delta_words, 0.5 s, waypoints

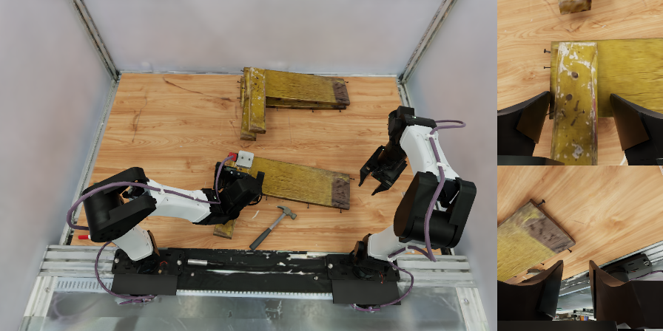R 349 833 387, -1 100 -2, 73 -1 -68, 37. L -33 879 433, 16 46 87, 97 8 -22, 85. Camera 934, -1 88 48, 100 1 0

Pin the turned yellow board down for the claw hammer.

R tipaway 0 close 1 L left 3 down 8 near 2 tipnear 1 tipleft 2 close 69
